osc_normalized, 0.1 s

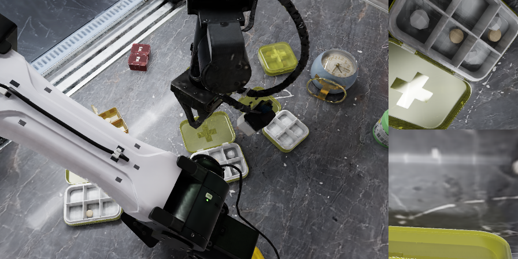R 335 -161 20, -39 6 -92, -1 -100 -6, 11. L 303 -10 78, 7 -27 -96, 8 -96 27, 24. Camera 484 -221 569, -31 34 -89, 74 67 0

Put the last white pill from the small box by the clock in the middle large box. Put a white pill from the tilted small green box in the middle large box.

[0.012, 0.001, 0.063, 0.010, -0.047, 0.000, 1.00, -0.042, 0.003, -0.003, -0.008, -0.042, -0.104, 0.47]
